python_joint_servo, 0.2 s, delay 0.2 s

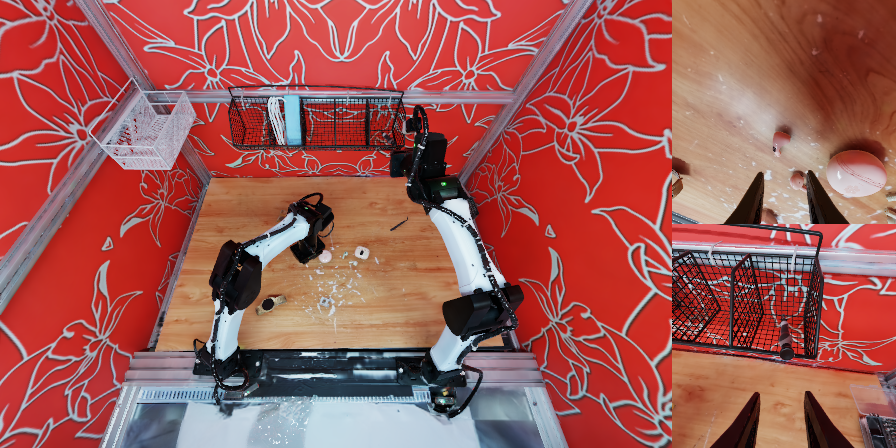R joints 14 109 115 -29 3 1, 545 -184 350, 90 16 -40, 18 -98 0, 35. L joints -32 126 103 -74 -1 -72, 329 92 44, -10 7 -99, 63 -77 -12, 36. Camera -3 -15 850, 51 1 -86, 4 -100 1
right.servo_j([0.238, 1.896, 2.001, -0.507, 0.061, 0.016])
right.gripper.move(0.035)
left.servo_j([-0.561, 2.202, 1.796, -1.291, -0.010, -1.257])
left.gripper.move(0.036)

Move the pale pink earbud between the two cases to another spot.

left.servo_j([-0.632, 2.084, 1.765, -1.280, 0.005, -1.619])
